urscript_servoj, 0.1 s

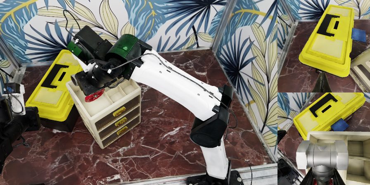R joints 58 114 133 -71 7 24, 275 100 316, 41 46 -79, 56 -81 -17, 31. L joints -1 39 44 -39 0 -1, 257 299 235, 82 -1 -57, -1 -100 0, 0. Camera -120 -7 774, 60 -8 -80, -13 -99 0
servoj([1.0183, 1.9834, 2.3275, -1.2452, 0.1257, 0.4223]) # right
rq_move(170) # right
servoj([-0.0204, 0.6804, 0.7623, -0.6748, -0.0064, -0.0139]) # left
rq_move(255) # left

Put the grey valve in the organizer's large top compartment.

servoj([1.0133, 2.0299, 2.3345, -1.3129, 0.1149, 0.4470]) # right
rq_move(255) # right
